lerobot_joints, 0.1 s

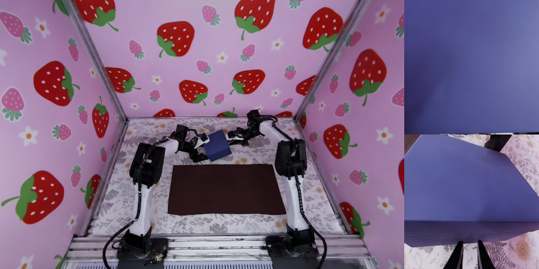R joints 10 140 120 -56 -45 -94, 493 -101 73, 6 72 -69, 93 20 29, 17. L joints -16 131 89 -16 46 46, 457 43 38, 14 -80 -58, -98 -21 5, 89. Camera -117 60 882, 64 0 -77, -1 -100 0
{"right_j1.pos": 9.6, "right_j2.pos": 140.1, "right_j3.pos": 120.0, "right_j4.pos": -56.0, "right_j5.pos": -45.1, "right_j6.pos": -94.2, "right_grip.pos": 18, "left_j1.pos": -15.8, "left_j2.pos": 130.8, "left_j3.pos": 88.6, "left_j4.pos": -15.6, "left_j5.pos": 46.4, "left_j6.pos": 45.6, "left_grip.pos": 95}

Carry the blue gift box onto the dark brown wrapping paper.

{"right_j1.pos": 10.2, "right_j2.pos": 128.0, "right_j3.pos": 102.3, "right_j4.pos": -49.6, "right_j5.pos": -45.8, "right_j6.pos": -90.0, "right_grip.pos": 17, "left_j1.pos": -17.6, "left_j2.pos": 120.6, "left_j3.pos": 83.0, "left_j4.pos": -18.9, "left_j5.pos": 47.3, "left_j6.pos": 46.7, "left_grip.pos": 95}
